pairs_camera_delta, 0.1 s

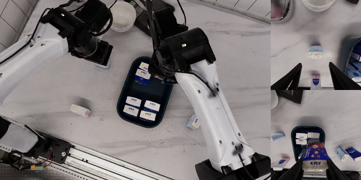R 93 -58 607, 4 6 100, 94 32 -6, 43. L -131 -117 677, 5 7 100, 95 31 -7, 70. Camera 751, 0 -22 -98

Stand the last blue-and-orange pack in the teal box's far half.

R: position x=-3 y=+1 z=+6 rotation rx=-0.2 ry=+1.1 rz=+0.1 grip=-6 | L: grip=+1
